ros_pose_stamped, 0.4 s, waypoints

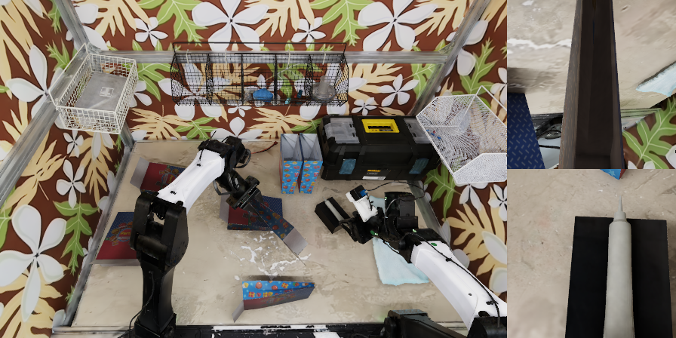R 301 -229 119, 60 38 -71, 52 -86 -2, 55. L 311 38 164, -30 -65 -70, 65 -68 35, 23. Camera -107 68 878, 62 -1 -78, -1 -100 0
right_pose: {position: {x: 0.3011, y: -0.2292, z: 0.1191}, orientation: {x: -0.891, y: -0.243, z: -0.366, w: 0.113}}
right_gripper: {position: 0.0552}
left_pose: {position: {x: 0.3108, y: 0.0380, z: 0.1645}, orientation: {x: 0.877, y: 0.284, z: -0.264, w: 0.283}}
left_gripper: {position: 0.0235}

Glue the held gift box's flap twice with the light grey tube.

right_pose: {position: {x: 0.3107, y: -0.2342, z: 0.1078}, orientation: {x: -0.901, y: -0.222, z: -0.363, w: 0.090}}
right_gripper: {position: 0.0554}
left_pose: {position: {x: 0.3226, y: 0.0540, z: 0.1566}, orientation: {x: 0.902, y: 0.240, z: -0.230, w: 0.276}}
left_gripper: {position: 0.0200}
